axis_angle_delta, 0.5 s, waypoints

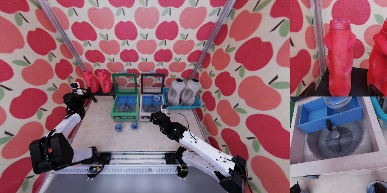R 254 -151 185, 75 13 -65, -9 -95 -30, 94. L 438 427 305, 98 18 -2, 18 -98 0, 68. Camera -52 -55 797, 64 0 -77, 0 -100 0

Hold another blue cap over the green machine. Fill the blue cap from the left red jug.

right position: -5.6 13.0 -2.8; rotation: -0.21 -0.50 0.84 40.9; gripper: 9.4
left position: 0.0 0.0 0.0; rotation: 0.39 -0.90 -0.20 0.1; gripper: 6.8
